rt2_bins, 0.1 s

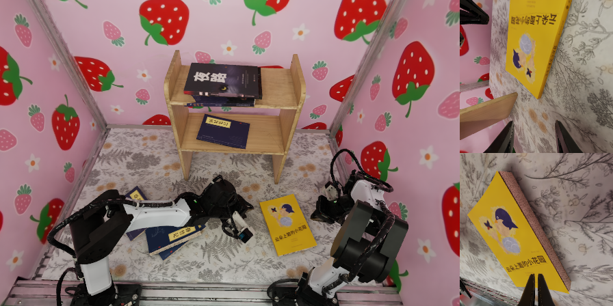R 245 -368 81, 12 40 -91, -28 -87 -42, 6. L 254 -127 97, 28 -71 -64, -35 55 -76, 43. Camera -120 -62 872, 64 0 -77, 1 -100 1

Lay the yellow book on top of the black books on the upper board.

0 132 122 122 144 123 124 255 120 117 121 126 124 124 140
